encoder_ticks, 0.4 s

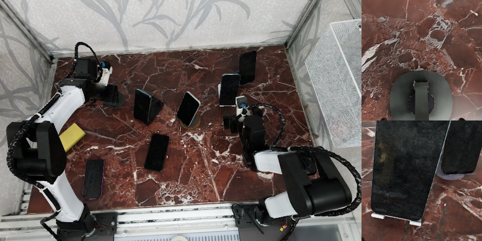R joints 10 93 20 50 10 -7, 381 -267 77, 92 -1 -40, 6 -98 18, 91. L joints -5 117 87 -31 4 8, 491 248 72, 44 -12 -89, -25 -97 1, 58. Camera 13 -34 864, 39 0 -92, -5 -100 -2
2165,3106,2273,2614,2167,1965,91,1991,3384,3036,1695,2097,2141,58

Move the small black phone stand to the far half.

2165,3106,2273,2614,2167,1965,91,1992,3382,3041,1695,2100,2142,17
